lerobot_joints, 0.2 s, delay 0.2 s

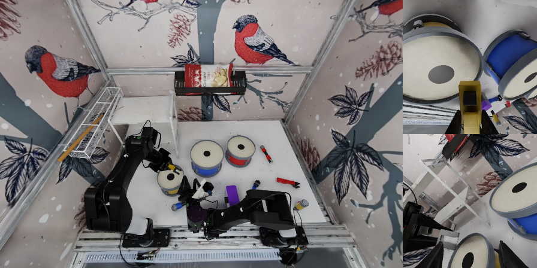R joints 87 117 58 62 79 40, 193 109 193, 99 14 -2, 9 -72 -68, 60. L joints -4 84 72 -68 26 -57, 273 209 179, 11 -44 -89, 75 -55 36, 21. Camera -124 59 879, 65 -1 -76, -1 -100 0
{"right_j1.pos": 86.8, "right_j2.pos": 116.6, "right_j3.pos": 58.1, "right_j4.pos": 61.8, "right_j5.pos": 78.9, "right_j6.pos": 39.7, "right_grip.pos": 64, "left_j1.pos": -4.3, "left_j2.pos": 83.6, "left_j3.pos": 71.6, "left_j4.pos": -68.0, "left_j5.pos": 26.2, "left_j6.pos": -57.1, "left_grip.pos": 23}

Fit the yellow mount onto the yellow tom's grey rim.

{"right_j1.pos": 86.5, "right_j2.pos": 116.5, "right_j3.pos": 56.9, "right_j4.pos": 63.5, "right_j5.pos": 79.7, "right_j6.pos": 37.1, "right_grip.pos": 64, "left_j1.pos": -10.0, "left_j2.pos": 81.1, "left_j3.pos": 64.9, "left_j4.pos": -56.8, "left_j5.pos": 29.8, "left_j6.pos": -79.2, "left_grip.pos": 0}
